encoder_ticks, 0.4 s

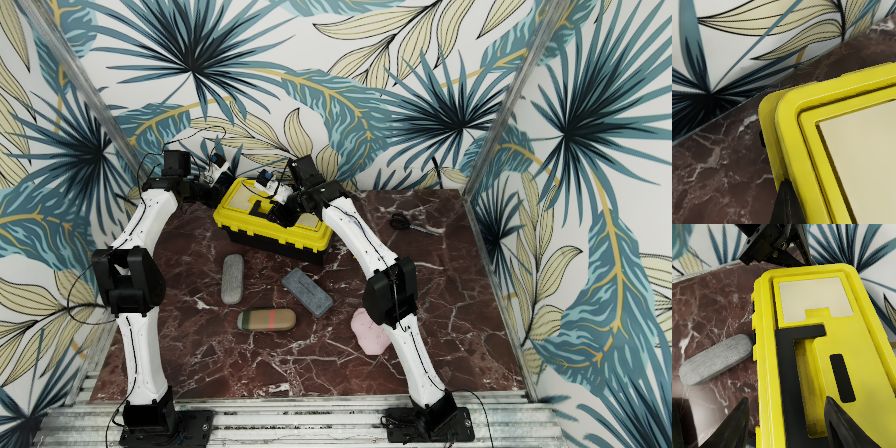R joints 32 137 141 -50 -24 -24, 485 76 224, 31 69 -65, 91 -41 0, 54. L joints 1 133 125 -42 24 26, 599 246 169, 58 -39 -71, -56 -83 0, 0. Camera -86 -82 925, 60 -1 -80, -1 -100 0
2408,3604,3652,1475,1773,1771,54,2062,3564,3474,1566,2322,2345,0

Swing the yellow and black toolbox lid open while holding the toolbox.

2410,3610,3658,1467,1768,1769,54,2062,3564,3477,1554,2324,2347,0
